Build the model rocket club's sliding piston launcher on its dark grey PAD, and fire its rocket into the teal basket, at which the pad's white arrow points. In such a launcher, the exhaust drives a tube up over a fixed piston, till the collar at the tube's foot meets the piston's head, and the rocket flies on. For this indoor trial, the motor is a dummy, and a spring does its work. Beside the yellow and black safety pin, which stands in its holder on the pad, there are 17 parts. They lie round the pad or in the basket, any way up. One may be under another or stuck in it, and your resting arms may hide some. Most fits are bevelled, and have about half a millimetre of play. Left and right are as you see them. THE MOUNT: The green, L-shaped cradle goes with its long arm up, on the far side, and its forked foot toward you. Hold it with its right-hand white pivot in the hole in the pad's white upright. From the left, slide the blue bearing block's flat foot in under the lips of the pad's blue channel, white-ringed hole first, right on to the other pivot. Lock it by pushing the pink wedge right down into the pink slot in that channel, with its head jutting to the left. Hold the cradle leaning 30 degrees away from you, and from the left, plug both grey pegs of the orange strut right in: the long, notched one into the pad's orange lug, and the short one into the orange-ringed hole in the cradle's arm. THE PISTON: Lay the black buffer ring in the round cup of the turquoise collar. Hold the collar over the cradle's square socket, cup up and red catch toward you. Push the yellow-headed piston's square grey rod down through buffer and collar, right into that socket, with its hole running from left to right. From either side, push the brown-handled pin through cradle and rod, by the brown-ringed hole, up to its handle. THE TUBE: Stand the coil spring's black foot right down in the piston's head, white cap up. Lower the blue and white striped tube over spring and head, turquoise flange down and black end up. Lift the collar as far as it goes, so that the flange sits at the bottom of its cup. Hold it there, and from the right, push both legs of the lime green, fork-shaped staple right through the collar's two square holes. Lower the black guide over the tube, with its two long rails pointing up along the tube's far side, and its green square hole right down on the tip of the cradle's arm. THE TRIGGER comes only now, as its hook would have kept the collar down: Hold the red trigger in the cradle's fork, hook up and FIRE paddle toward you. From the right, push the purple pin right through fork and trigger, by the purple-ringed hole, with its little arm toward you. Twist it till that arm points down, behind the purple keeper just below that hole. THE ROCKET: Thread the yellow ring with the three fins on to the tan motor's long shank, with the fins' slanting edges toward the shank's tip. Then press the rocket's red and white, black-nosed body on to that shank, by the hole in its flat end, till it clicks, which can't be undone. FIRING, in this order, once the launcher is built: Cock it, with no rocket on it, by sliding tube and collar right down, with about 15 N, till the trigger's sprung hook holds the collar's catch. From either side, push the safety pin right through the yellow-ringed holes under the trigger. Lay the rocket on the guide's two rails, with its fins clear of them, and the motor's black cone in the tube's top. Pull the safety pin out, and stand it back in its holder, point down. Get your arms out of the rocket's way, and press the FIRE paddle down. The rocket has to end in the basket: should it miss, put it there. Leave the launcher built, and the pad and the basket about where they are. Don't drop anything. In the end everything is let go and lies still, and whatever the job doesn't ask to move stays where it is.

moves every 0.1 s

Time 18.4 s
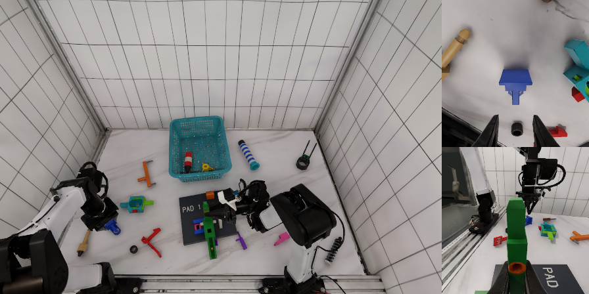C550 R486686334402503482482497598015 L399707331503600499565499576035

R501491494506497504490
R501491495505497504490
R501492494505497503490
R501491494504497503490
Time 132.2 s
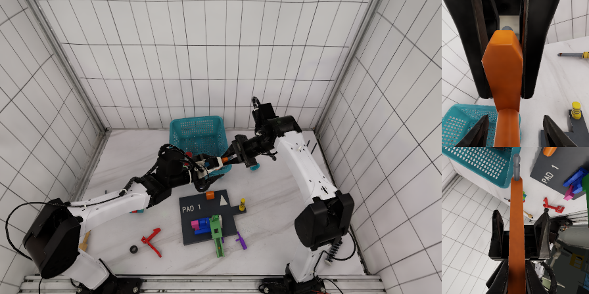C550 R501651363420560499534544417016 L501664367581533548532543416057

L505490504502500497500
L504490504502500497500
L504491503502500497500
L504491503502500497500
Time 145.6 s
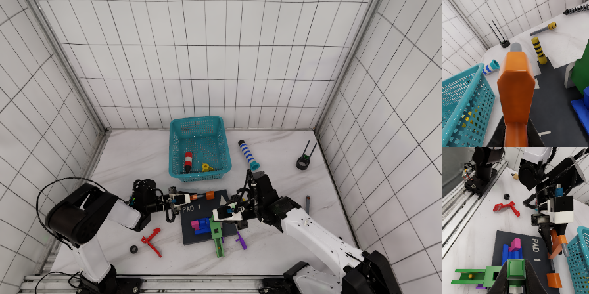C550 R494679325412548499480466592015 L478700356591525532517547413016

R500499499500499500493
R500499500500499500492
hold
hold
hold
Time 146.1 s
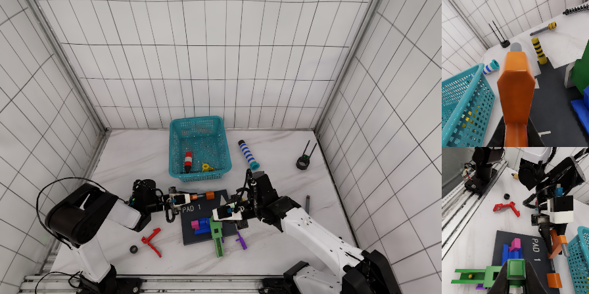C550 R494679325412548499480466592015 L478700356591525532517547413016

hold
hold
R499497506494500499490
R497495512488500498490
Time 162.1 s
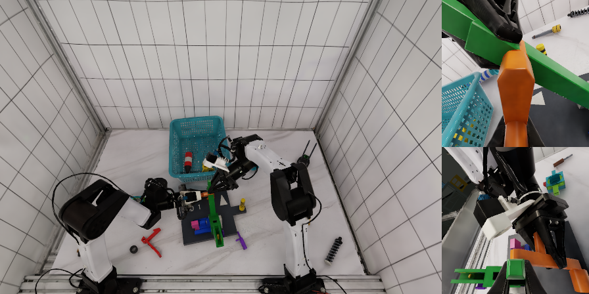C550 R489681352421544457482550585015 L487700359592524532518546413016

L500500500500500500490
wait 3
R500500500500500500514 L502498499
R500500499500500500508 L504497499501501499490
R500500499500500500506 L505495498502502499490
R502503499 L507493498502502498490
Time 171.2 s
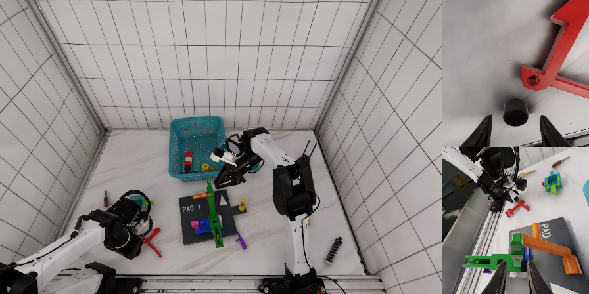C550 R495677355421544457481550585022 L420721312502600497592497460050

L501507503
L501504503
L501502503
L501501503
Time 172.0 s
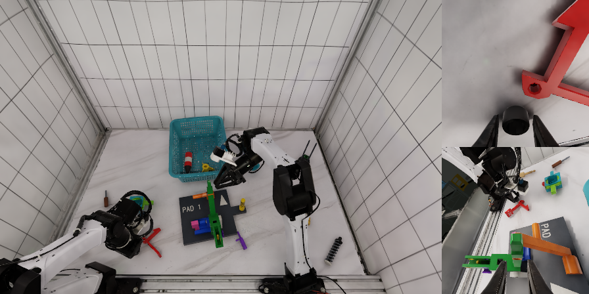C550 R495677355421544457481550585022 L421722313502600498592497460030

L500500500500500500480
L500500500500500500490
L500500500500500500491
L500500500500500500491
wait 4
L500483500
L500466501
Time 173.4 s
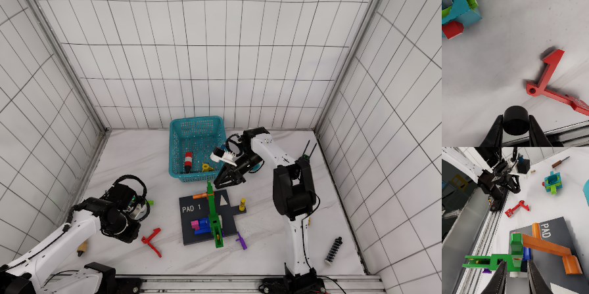C550 R495677355421544457481550585022 L421709323506600506595496468025

L504478540504485493490
L505483531504489494490
L501486535502489496490
L498489539500488498490
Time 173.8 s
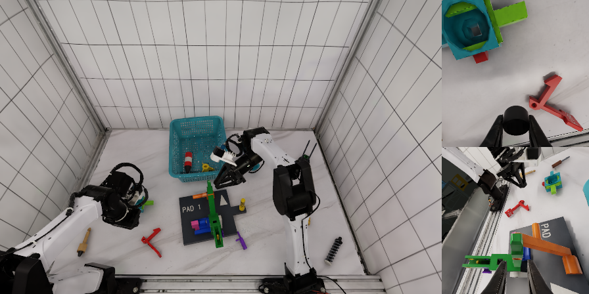C550 R495677355421544457481550585022 L421706331508599508597494477025

L494490546499486500490
L496491536500489500490
L493495535500489501490
L490499535498489502490
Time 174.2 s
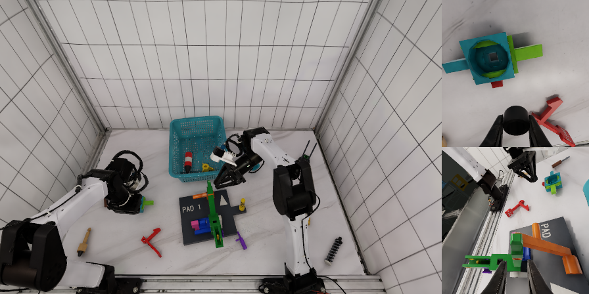C550 R495677355421544457481550585022 L419705344507600504599493489025

L487502537497488503490
L488502533498489503490
L492499521499492503490
L494501516500494502490
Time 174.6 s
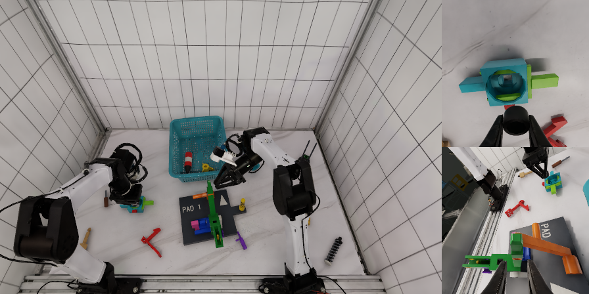C550 R495677355421544457481550585022 L416707352505600501600495497025

L495504513500495502490
L495507513500495501490
L495506514501495501490
L496504515502495501490
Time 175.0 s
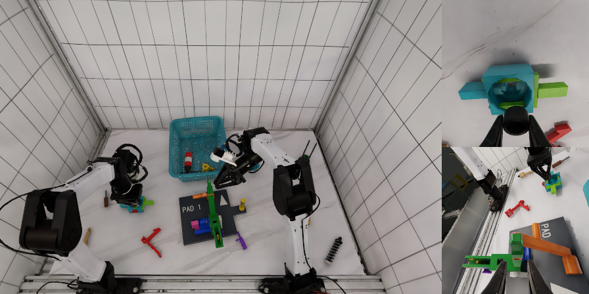C550 R495677355421544457481550585022 L415710354504600498600496500025

L496502515502496501490
L497502515502496501490
L496503514502496501490
L497501512502496501490
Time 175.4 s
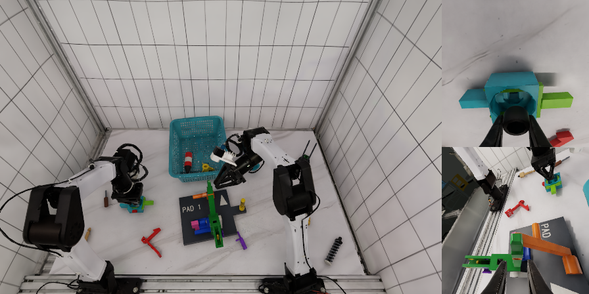C550 R495677355421544457481550585022 L414713356503600498600497502025

L497499510502497501490
L498497509502497501490
L499496509502498501490
L499496509502498501490
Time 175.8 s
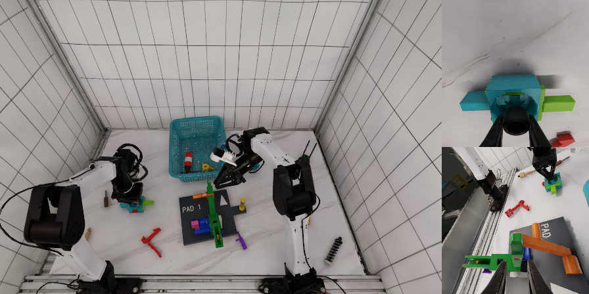C550 R495677355421544457481550585022 L414713357503600498600497503025

L499497508502498501490
L499498505
L499499503
hold
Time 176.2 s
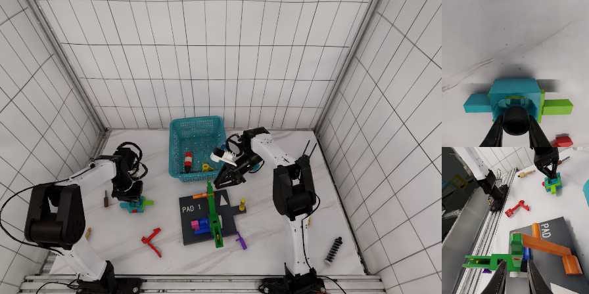C550 R495677355421544457481550585022 L413712358502600500600498504025

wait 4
L500501497
L500503496499500501490
L501504494498500502490
L501506492498500502490
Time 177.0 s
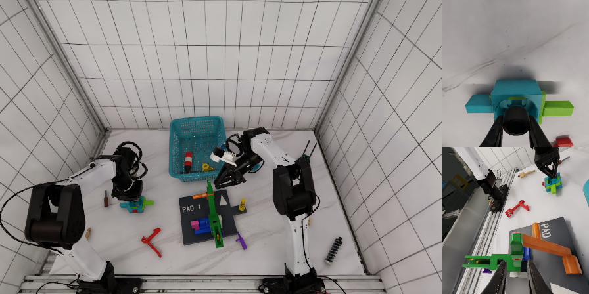C550 R495677355421544457481550585022 L413712359501600500600499505025

L501508492
L501511492
L501513492
L501514493
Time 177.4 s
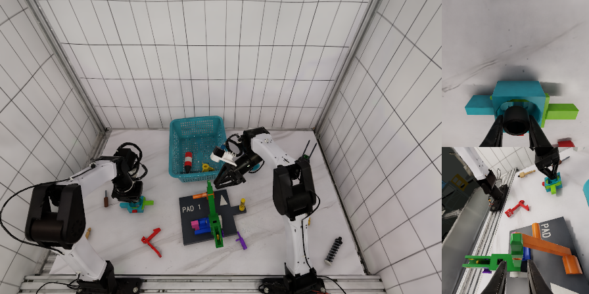C550 R495677355421544457481550585022 L412714358500600500600500506025

L502514493
L501514494
L501514494
L501515493
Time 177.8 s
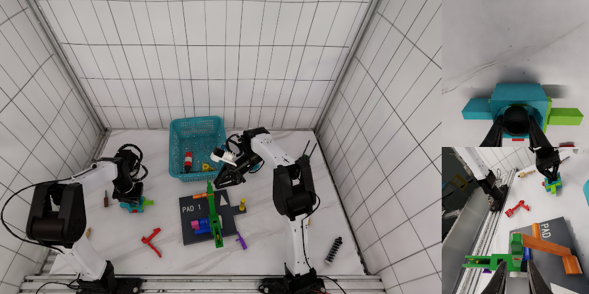C550 R495677355421544457481550585022 L412715358500600500600500506025

L502515492
L502515492
L502515492
L501515492
L501515492
L501515492
L502515492
L502515492
L502510493
L502505493497500500490
L502501494497500500490
L502496495496500499490
L502496495497500499490
L503497496
L504499494
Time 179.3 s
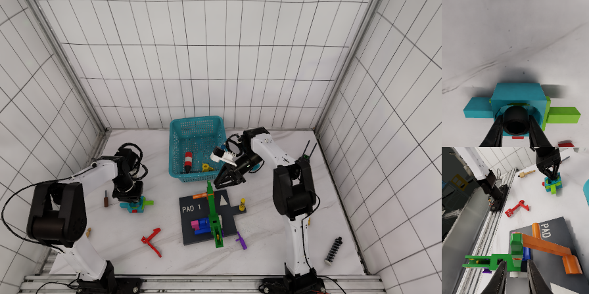C550 R495677355421544457481550585022 L412715358500600499600500506025

L504499494
L503499495
L503499495
L503499496
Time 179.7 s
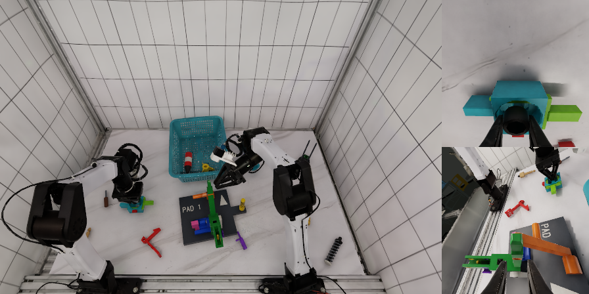C550 R495677355421544457481550585022 L412715358500600498600500506025

L502499497
L502499498
L502499499
hold
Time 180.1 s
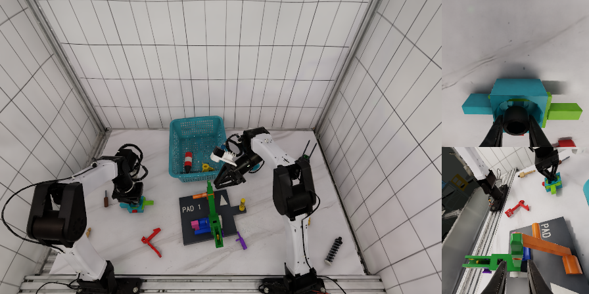C550 R495677355421544457481550585022 L413715357500600497600500506025

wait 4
L501501500
L502503499502501501490
L501506499
L500509499
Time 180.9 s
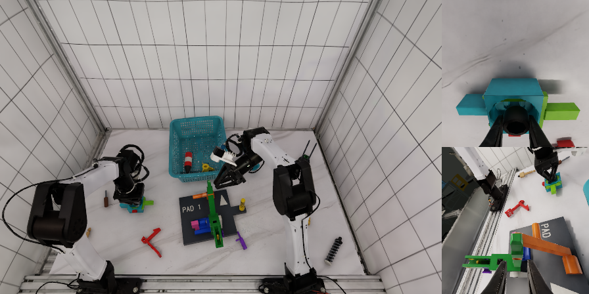C550 R495677355421544457481550585022 L414715357500600497600500505025

L498507501
L498505502
L498504502
L498504500
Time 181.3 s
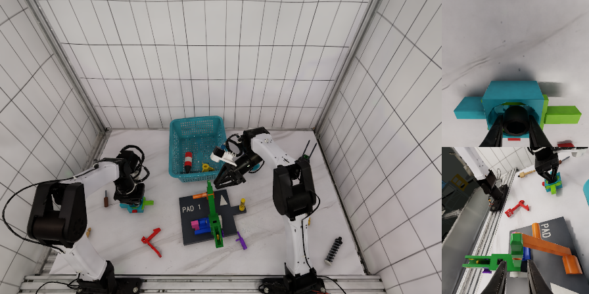C550 R495677355421544457481550585022 L414716357501600498600500505025

L498504499
L498504499
L498502499
hold
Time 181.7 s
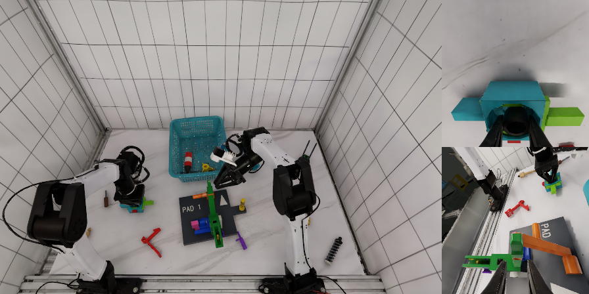C550 R495677355421544457481550585022 L414717357501600498600500505025

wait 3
L499501500499500500490
L498502501
L499503501
L500504500
L500505500
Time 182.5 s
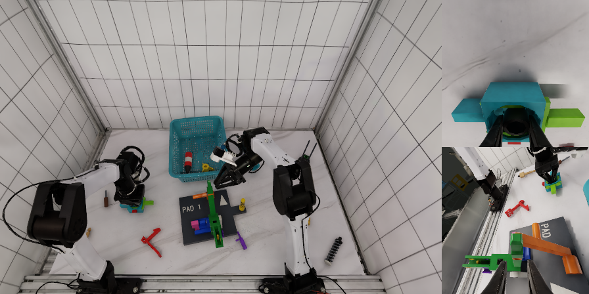C550 R495677355421544457481550585022 L414717357500600499600500505025

L500506500
L500506499
L500505499
L500505499
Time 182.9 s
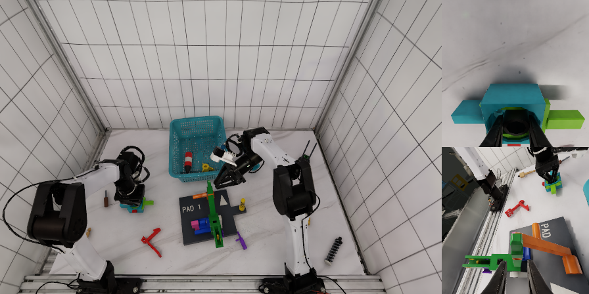C550 R495677355421544457481550585022 L414717357500600499600500505025

L500505499
L500505499
L500505499
L499504499
L500503499
hold
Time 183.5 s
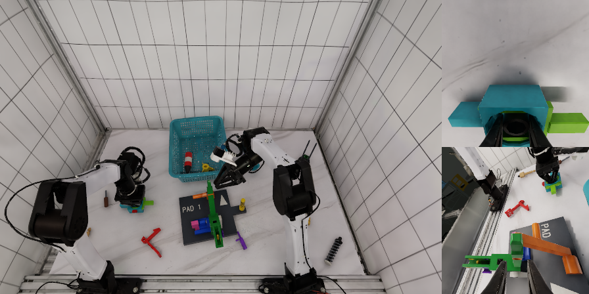C550 R495677355421544457481550585022 L414718357500600498600500505025

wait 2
L499501499
L498501499500500502490
L498502499
L498503499
L498503498
L499503498
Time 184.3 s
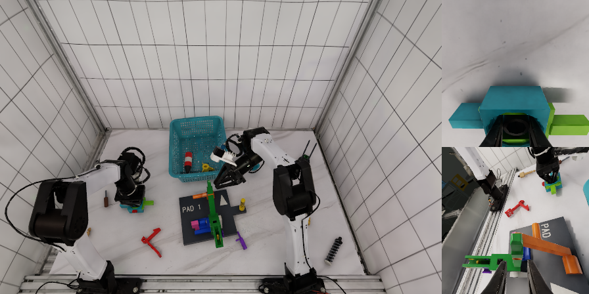C550 R495677355421544457481550585022 L414719357500600498600500505025

L499502498
L499502499
L499502499
L499502498
L499502498
L499502499
L499500498
L499498498
L499498498
L499498498
L499498498
L498498499
L498498499
L498498498
L499498498
L498498499
L498498499
L498498499
L499498498
L500498499
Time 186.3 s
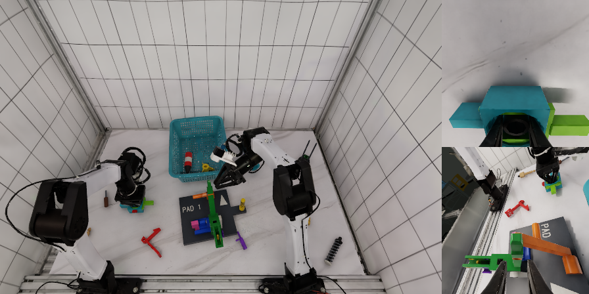C550 R495677355421544457481550585022 L413719357498600498600502505025

L500498499
L501498499
L503498501
L503498501
L503498501
L502498501
L502499502
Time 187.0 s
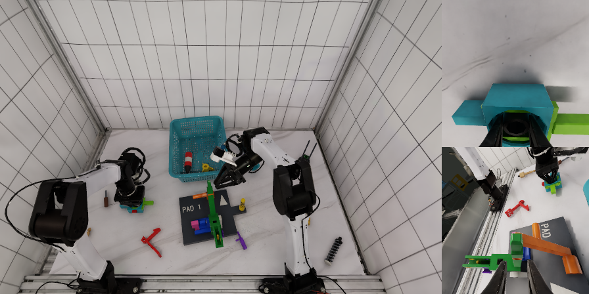C550 R495677355421544457481550585022 L413719356497600497600503505025

L502499502
L502500502
L502500502
hold
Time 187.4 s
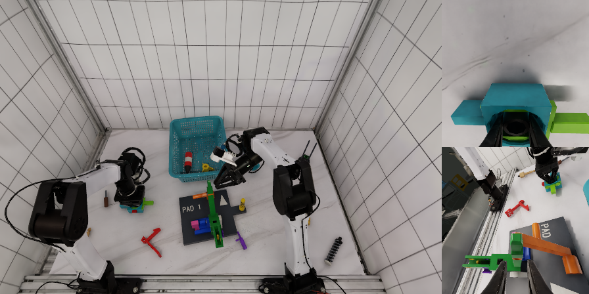C550 R495677355421544457481550585022 L413718356498600497600502505025

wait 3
L500502502
L500504502
L500504501
L500503500
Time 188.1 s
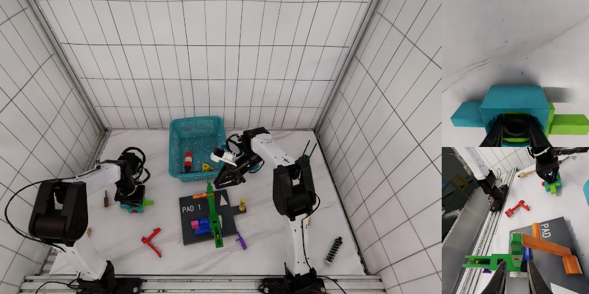C550 R495677355421544457481550585022 L413719357498600498600502505025

L499503499
L499503499
L500503499
L500503499
L500502499
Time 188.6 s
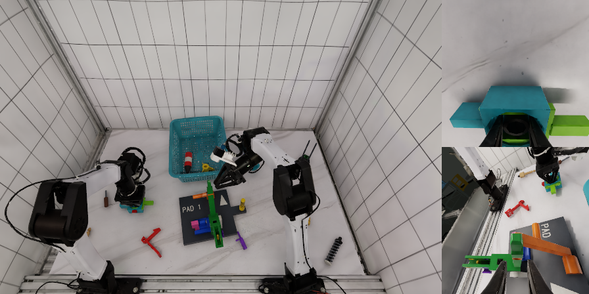C550 R495677355421544457481550585022 L413719357498600498600502505025

L500502499
L500502499
L500502499
L500502499
L500502499
L499502499
L499502499
L500502499
L500502499
L500502499
L499500499
L499498498
L500498498
L500499498
L500499498
L499499498
L499499498
L500499498
L500499498
L500499498
L499499498
L499499498
L500499498
L500499498
L500499498
L500499498
L500499498
L500498501
L500497503
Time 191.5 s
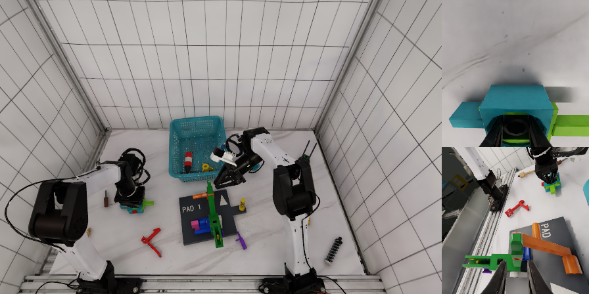C550 R495677355421544457481550585022 L413719356498600497600502505025

L500497503
L500497503
L500497503
L500497503
L500497504
L500497504
L500497504
L500498504
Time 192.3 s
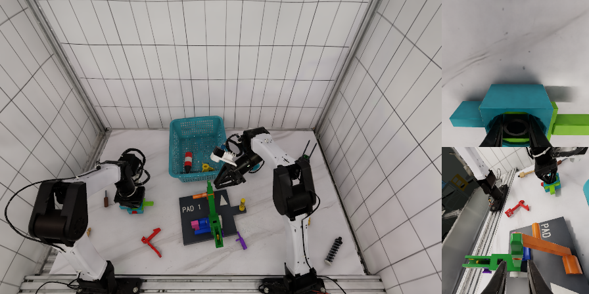C550 R495677355421544457481550585022 L413719355498600496600502505025

L500498504
L500499504
L500499503
L500500502
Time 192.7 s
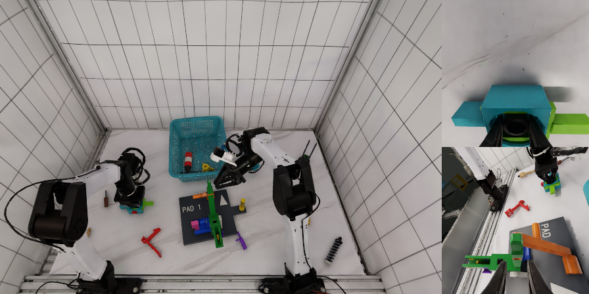C550 R495677355421544457481550585022 L413718356498600497600502505025

hold
hold
L500500502501500499514
L500500501501500499505
hold
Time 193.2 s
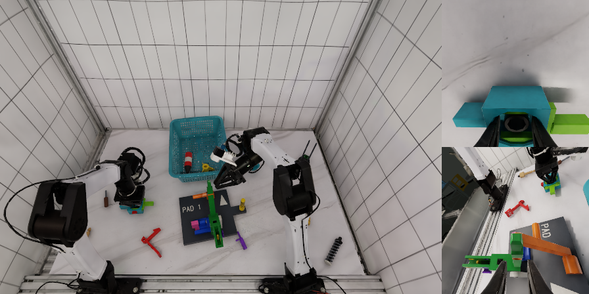C550 R495677355421544457481550585022 L413718356498600498600502505032

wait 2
L500502498
L500502498
L500502498
L500502498
L500502498
L500502498
L500502498
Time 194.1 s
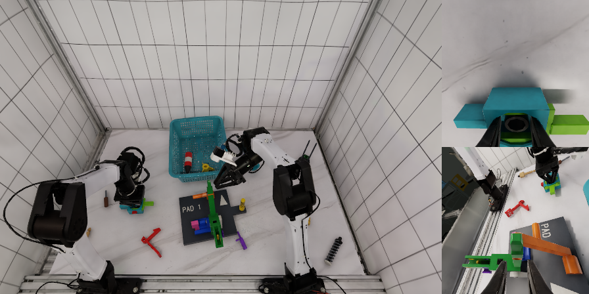C550 R495677355421544457481550585022 L413718357499600499600501505030

L500501498
L500501498
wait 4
L500490500
L501479500
L501470502499500500512
L502462507500500500512
L501471511494500500540
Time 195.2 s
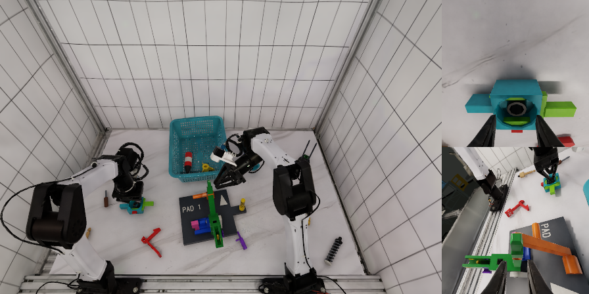C550 R495677355421544457481550585022 L413711358499600498600501505048

L501484510489499500540
L500497508484499499526
L500506499485499500506
L499507495486499499500
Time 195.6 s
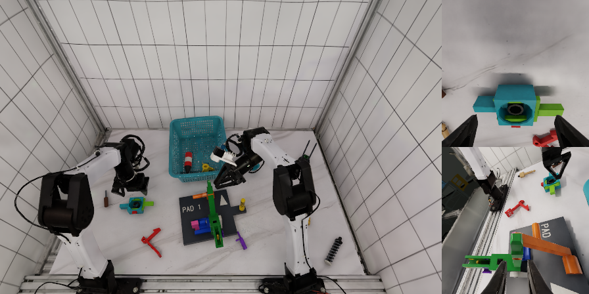C550 R495677355421544457481550585022 L413709363500599490600501506082

L500504496488500499500
L500503503488499499500
L499506504488499499500
L499506502487499499500
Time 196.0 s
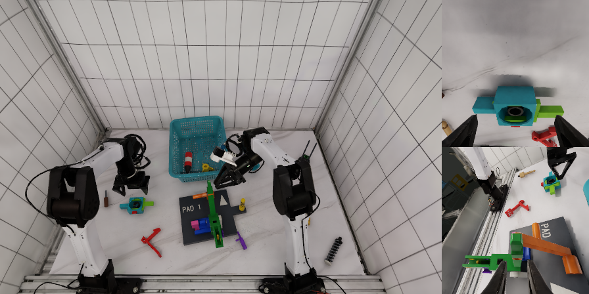C550 R495677355421544457481550585022 L413710364501598480600501506082

L499504498490500500500
L500502496492500500500
L501501494494500500500
L501501496495500500500
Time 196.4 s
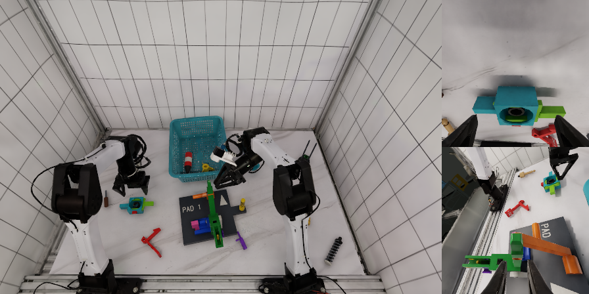C550 R495677355421544457481550585022 L413711364501597476600501507082

L501501498496500500500
L501501499497500500500
L501502498
L501501498
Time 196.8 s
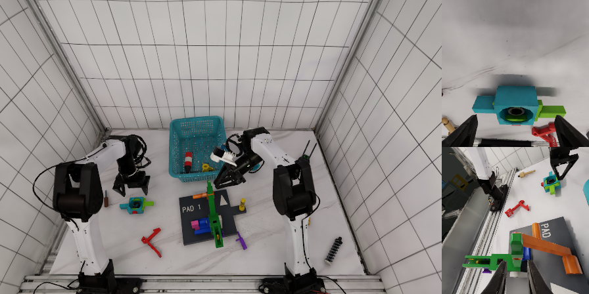C550 R495677355421544457481550585022 L413711363501596473600501507082

L501501499
L500500500
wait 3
L500509498500500499500
L500516496
